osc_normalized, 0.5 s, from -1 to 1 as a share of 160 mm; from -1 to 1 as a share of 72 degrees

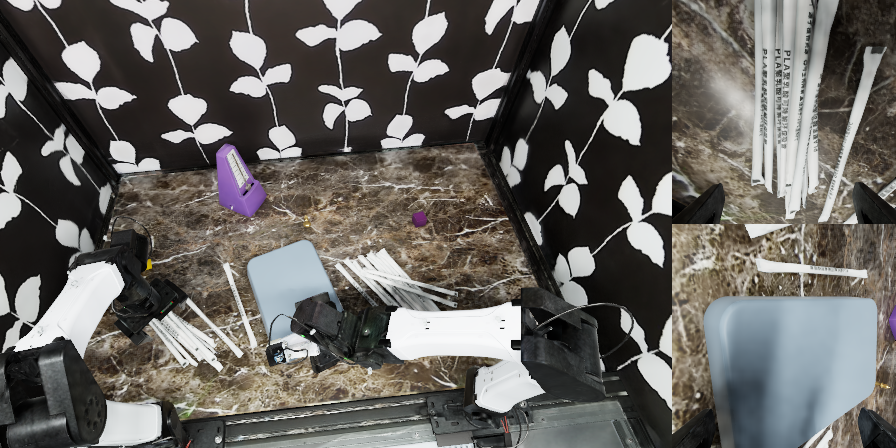R 173 21 105, 46 44 -77, 80 17 58, 91. L 230 330 82, -1 0 -100, 74 -68 0, 83. Camera -117 -30 879, 57 -3 -82, -10 -99 -3

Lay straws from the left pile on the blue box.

[0.575, -0.560, 0.163, 0.053, 0.118, -0.382, -1.00, 0.000, 0.000, 0.000, 0.000, 0.000, 0.000, -0.82]
